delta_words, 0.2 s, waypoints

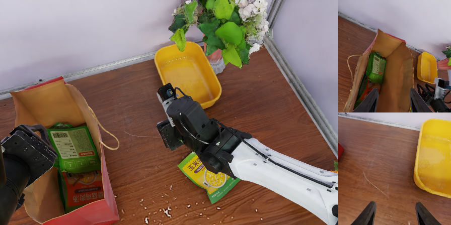R 0 650 311, -38 69 62, 85 -1 53, 59. L -230 415 162, -16 64 75, 78 -38 49, 46. Camera 774, -1 89 46, 100 1 0

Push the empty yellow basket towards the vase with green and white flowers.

done
